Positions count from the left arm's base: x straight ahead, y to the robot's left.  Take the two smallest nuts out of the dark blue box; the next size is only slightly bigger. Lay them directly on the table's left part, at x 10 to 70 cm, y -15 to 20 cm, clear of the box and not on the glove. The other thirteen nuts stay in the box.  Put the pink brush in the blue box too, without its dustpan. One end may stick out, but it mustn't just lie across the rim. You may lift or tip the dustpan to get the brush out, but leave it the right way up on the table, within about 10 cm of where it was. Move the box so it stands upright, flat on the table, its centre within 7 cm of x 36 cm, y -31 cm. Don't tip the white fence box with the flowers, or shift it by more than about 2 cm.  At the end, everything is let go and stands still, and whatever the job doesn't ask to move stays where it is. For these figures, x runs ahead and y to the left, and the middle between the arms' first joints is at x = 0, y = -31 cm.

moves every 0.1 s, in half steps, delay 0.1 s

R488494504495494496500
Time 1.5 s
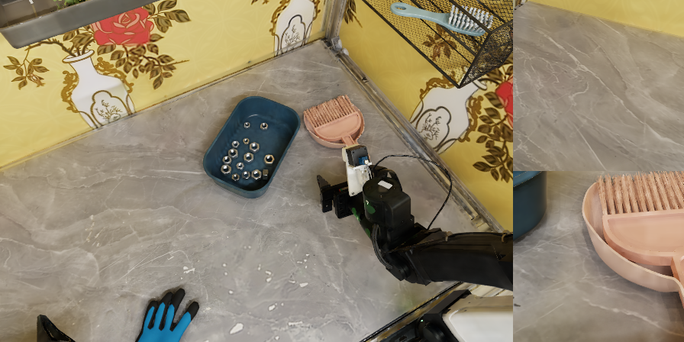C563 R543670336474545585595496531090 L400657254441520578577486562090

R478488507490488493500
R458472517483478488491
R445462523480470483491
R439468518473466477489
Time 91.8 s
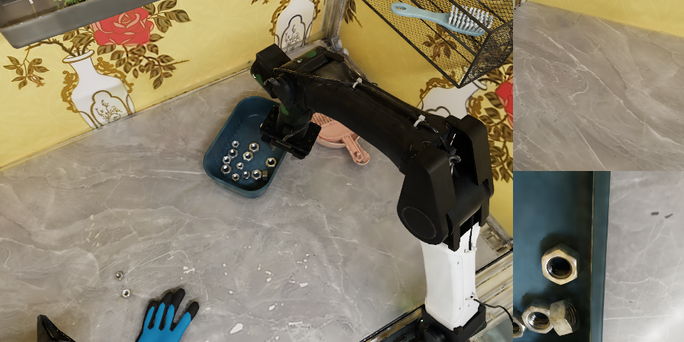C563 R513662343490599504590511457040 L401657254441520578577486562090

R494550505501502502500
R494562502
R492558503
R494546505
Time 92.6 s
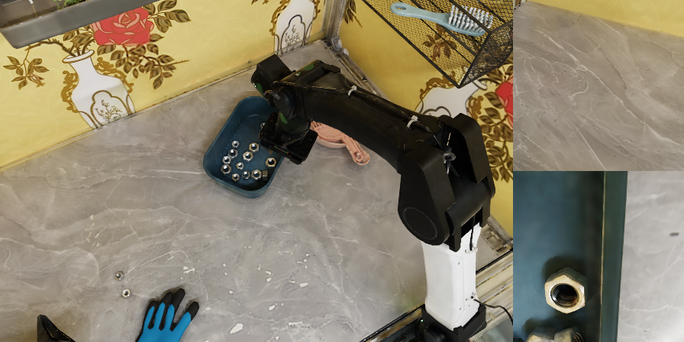C563 R512669345487599507589514456040 L401657254441520578577486562090

R500550497495502496500
R500552497495502496500
R502558496494502495500
R504558495494500495500
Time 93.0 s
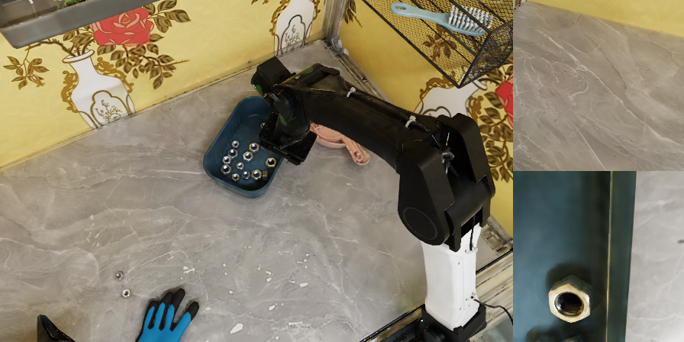C563 R511670345486599508588516455040 L401657254441520578577486562090

R502554493492500493500
R504548492492500493500
R504544492492500493460
R504542492494500495460
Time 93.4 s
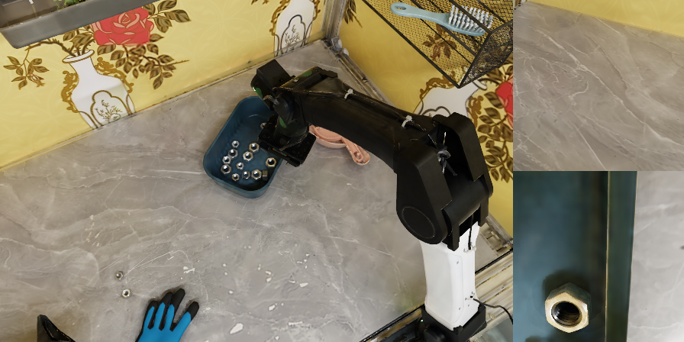C563 R511671345487599508588515455018 L401657254441520578577486562090

R502542493494500495482
R502540496494498495495
R502540496494498495495
R502540496494498495495
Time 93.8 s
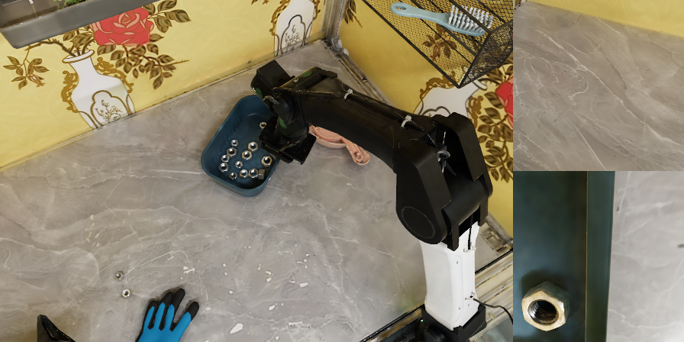C563 R511672345487599507588515454005 L401657254441520578577486562090

R502540496494500495495
R502540496494500495495
R502540496494498495495
R504540495494498495495
R504540495494498495495
R502540496494500495495
R502540496494500495495
R504540495494498495495
R502540496494498495495
R502540496494498495495
R502540496494500495495
R502540496494500495495
R502540496494498495495
R502540496494498495495
R502540496494498495495
R502540496494500495495
R504540495494500495495
R502540496494498495495
R502540496494498495495
R502540496494498495495
R502540496494500495495
R502540496494500495495
R502540496494498495495
R502540496494498495495
R502540496494498495495
R502520493494500495495
R501502492494500495495
R499490488494494495495
R496478488496488495495
R488482481499476498495
R480486480501464502495
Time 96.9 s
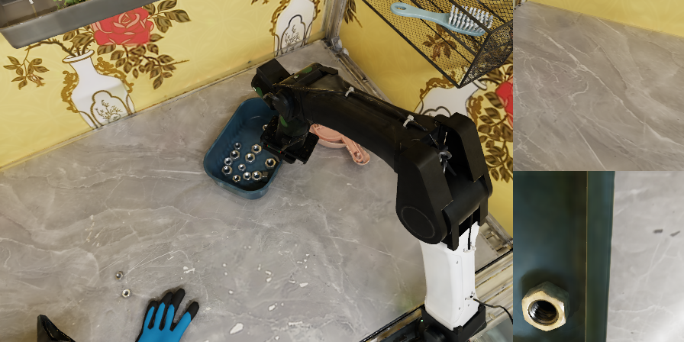C563 R513670343491600504589509456005 L401657254441520578577486562090

R474488475502456503495
R471488467502450506495
R468488464502448506495
R469488461500446507495
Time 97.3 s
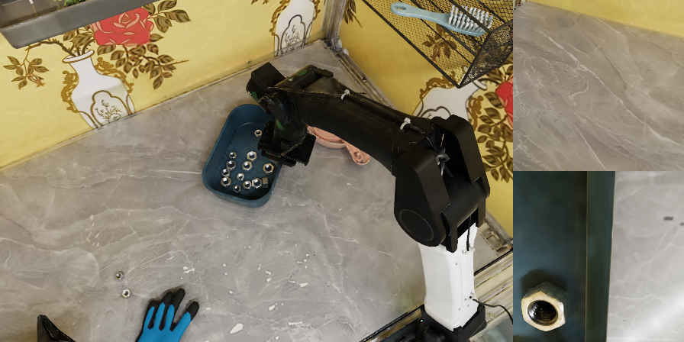C563 R511670340492600502596508473005 L401657254441520578577486562090

R467488459500446507495
R467486459500446507495
R466486458500446507495
R465486459500446507495
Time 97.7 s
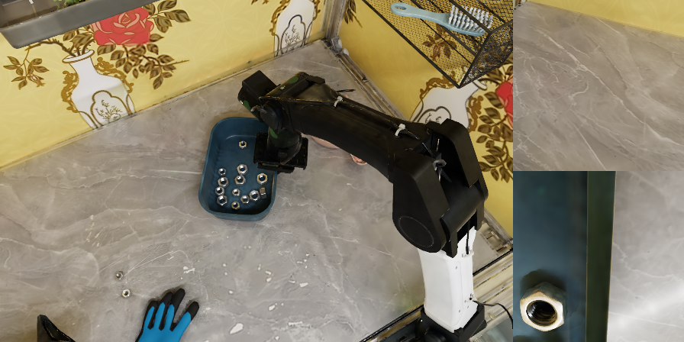C563 R508670335492600500600508496005 L401657254441520578577486562090

R462486459499446508495
R462486459499446508495
R459488458499446508495
R457488459498446511495
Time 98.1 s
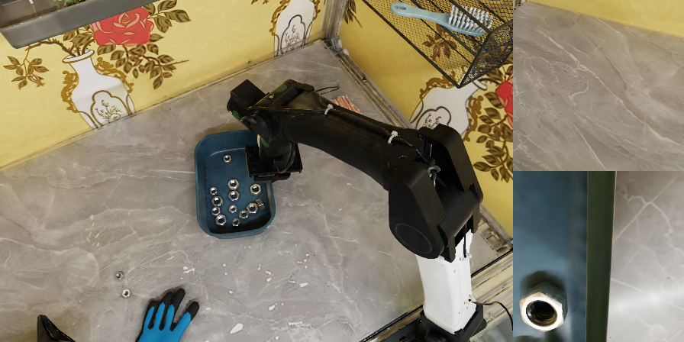C563 R505670330493600497598507519005 L401657254441520578577486562090

R453492460498448511495
R451494461497448510495
R449498461497448510495
R444500462496448511495
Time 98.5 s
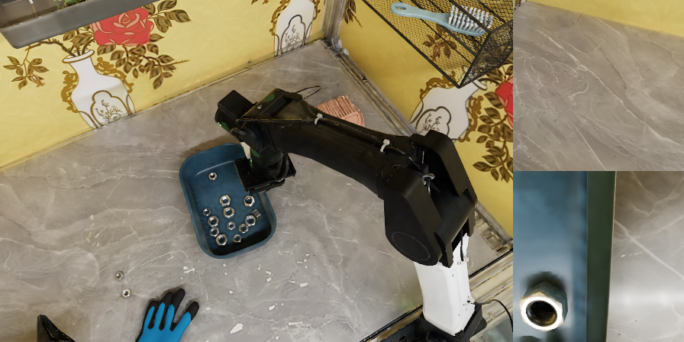C563 R500669324494600496591507541005 L401657254441520578577486562090

R454504472496462511495
R457510475494466509495
R461514477493470508495
R459514475493470508495
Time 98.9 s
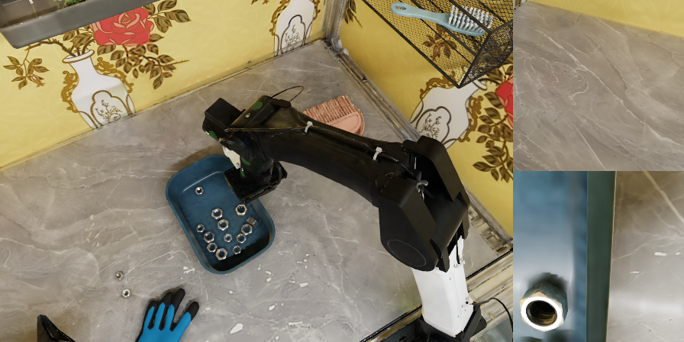C563 R496670321494600495583508555005 L401657254441520578577486562090

R463512477493476508495
R466510478493478508495
R467510479494480505495
R467512479494478505495
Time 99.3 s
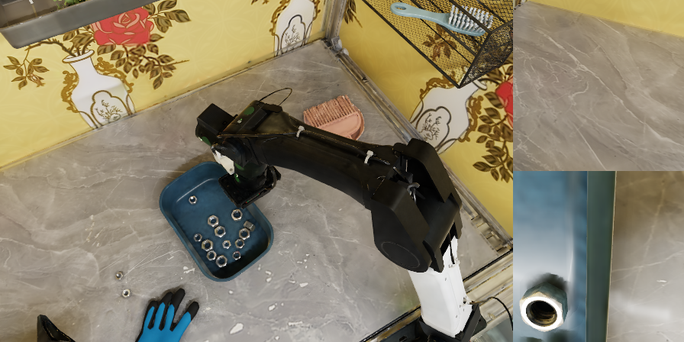C563 R494670320494600495578508562005 L401657254441520578577486562090

R469512478494480505495
R473514477494482505495
R474514479494482505495
R477514482492486503495
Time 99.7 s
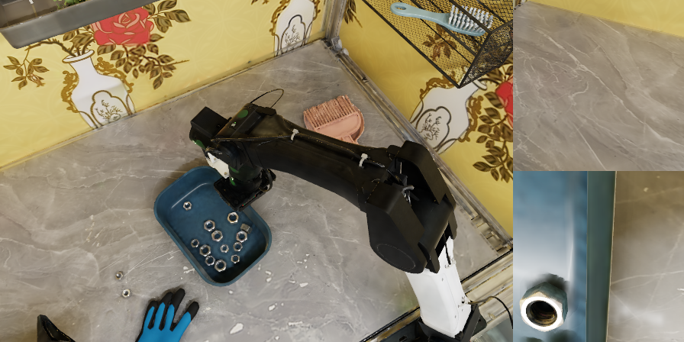C563 R492670318494600494574509567005 L401657254441520578577486562090

R479514486492488503495
R480514487492492503495
R483514488492492503495
R483514488492494503495
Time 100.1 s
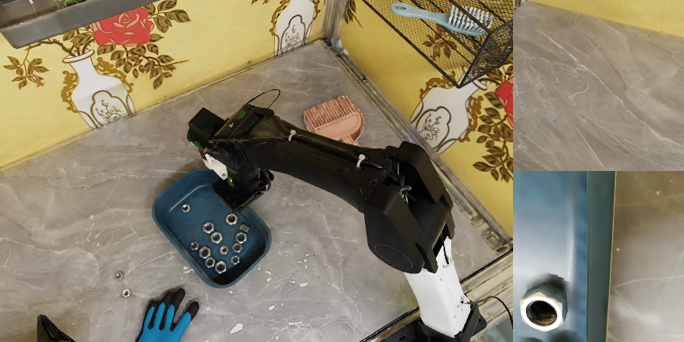C563 R491670318494600494572509569005 L401657254441520578577486562090

R483514488492494503495
R483514488492494503495
R483514488492494503495
R483514488492494503495
R486512488495494504495
R490510490497496502495
R495506494
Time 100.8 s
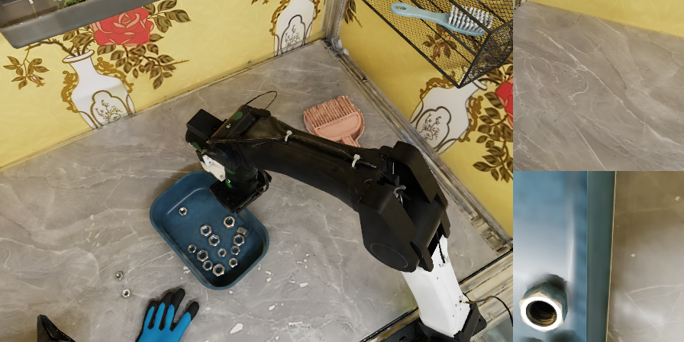C563 R490671317493599491571511570005 L401657254441520578577486562090

R498506497
R499506498
R497506500
R499506498
R499506498
R499506498
R499504498
R499506498
R499504498
R499506498
R499504498
R499504498
R499506498
R499506498500500500535
R499504498500500500535
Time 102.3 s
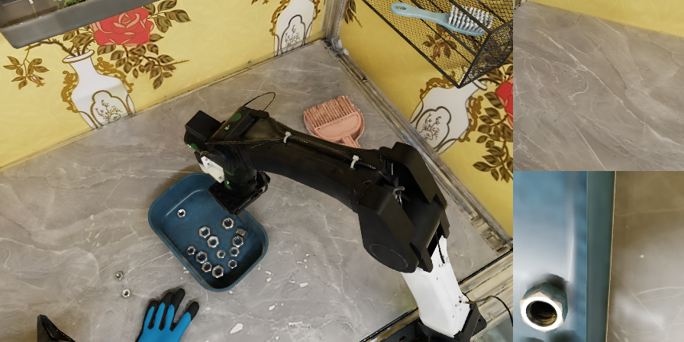C563 R489671316492599491570512570015 L401657254441520578577486562090

R502506499500500500525
R507506502
R511506504
R512506506502500493500
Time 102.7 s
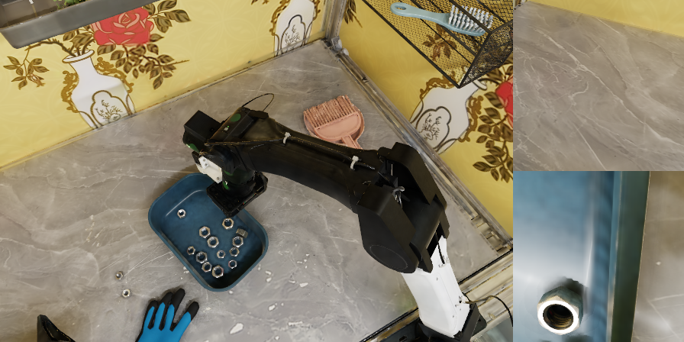C563 R488671316489599490570515570039 L401657254441520578577486562090

R515482506504500495500
R519456508
R537424520506504495500
R560398530509508496500
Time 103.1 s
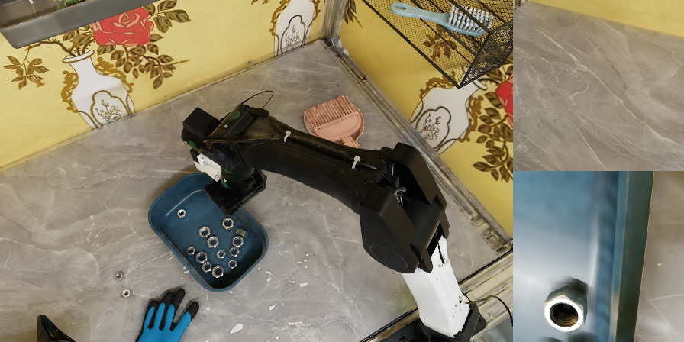C563 R487667316488599491569515571039 L401657254441520578577486562090

R584412540510514493500
R600430550513518490500
R605456554513520488500
R607482550512520483500
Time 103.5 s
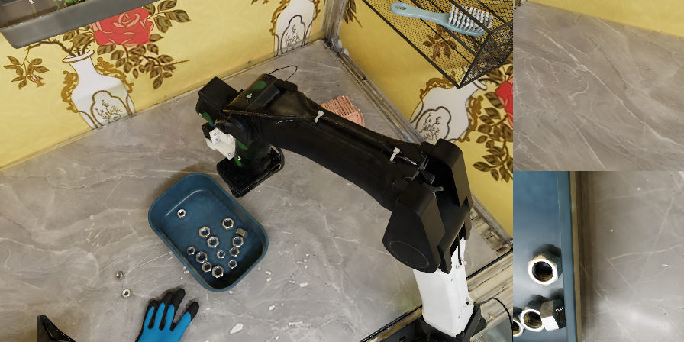C563 R496655323486599495574514566039 L401657254441520578577486562090

R609498549511520482500
R607500550513520480500
R607496553514520482496
R602492556516520485500
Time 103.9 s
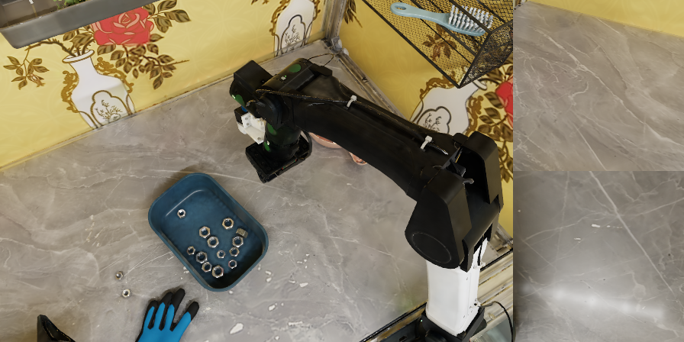C563 R510656330491600497581508558038 L401657254441520578577486562090

R602492556518520487500
R602494556518520484500
R602494556518520484500
R602494556518520484500
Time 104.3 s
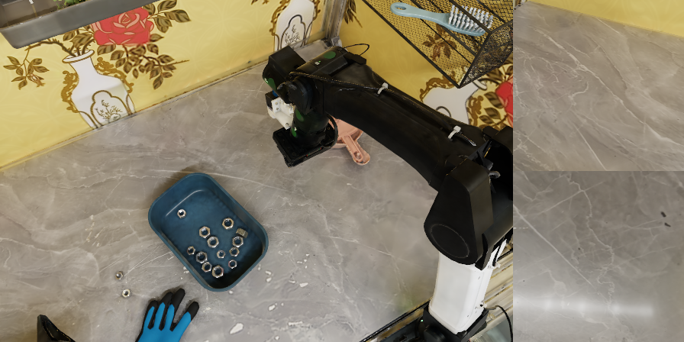C563 R522656338495600503587503549036 L401657254441520578577486562090

R603498555516520485500
R602500556515518484500
R595502551514516485500
R586510548512512486500
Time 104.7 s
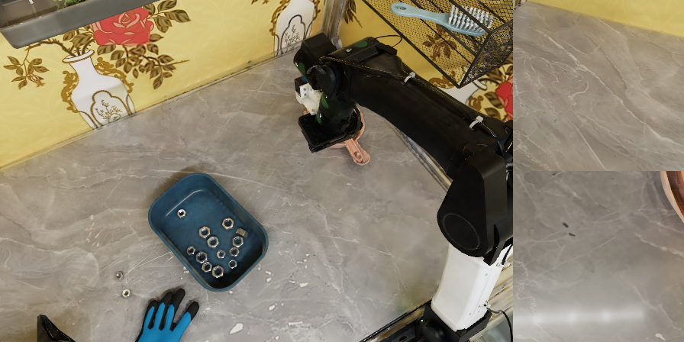C563 R535657346498600508592498540036 L401657254441520578577486562090

R578518542510510487500
R568522534508506487500
R553520525506504488500
R546520521505502486500
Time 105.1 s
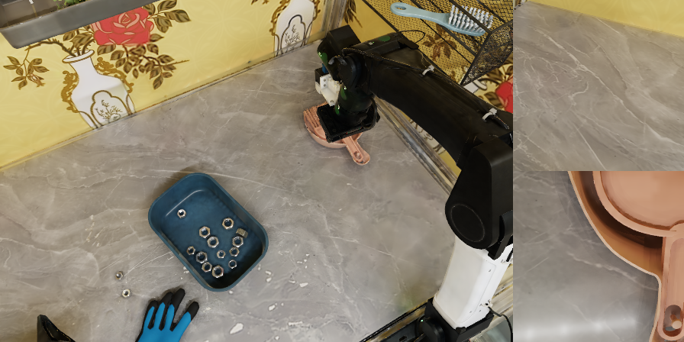C563 R543658352499599512593496536036 L401657254441520578577486562090

R542526519503502488500
R542530516500504487500
R544532515499504488500
R541532512498504487500
